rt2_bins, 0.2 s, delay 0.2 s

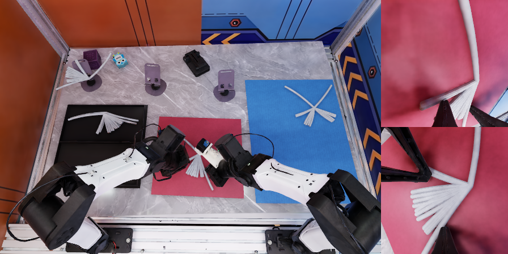R 221 -35 19, 14 53 -84, 77 -59 -24, 0. L 244 47 23, 15 -42 -90, 35 -83 44, 0. Camera 18 4 863, 40 3 -92, 1 -100 -2

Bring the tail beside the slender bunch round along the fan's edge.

0 131 126 134 128 129 128 255 128 128 128 128 128 128 255
